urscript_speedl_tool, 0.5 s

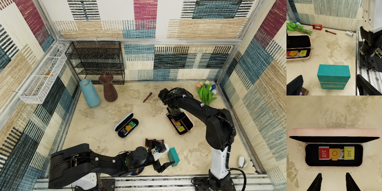R 204 773 456, 31 94 14, 43 -1 -90, 40. L 119 744 231, 92 25 30, 32 -2 -95, 87. Camera 875, -1 77 63, 100 1 0

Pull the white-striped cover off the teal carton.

speedl(in_tool([0.000, 0.000, 0.000, 0.00, 0.00, 0.00]), a=5) # right
rq_move(146) # right
speedl(in_tool([0.001, 0.000, -0.001, 0.01, 0.00, 0.00]), a=5) # left
rq_move(11) # left
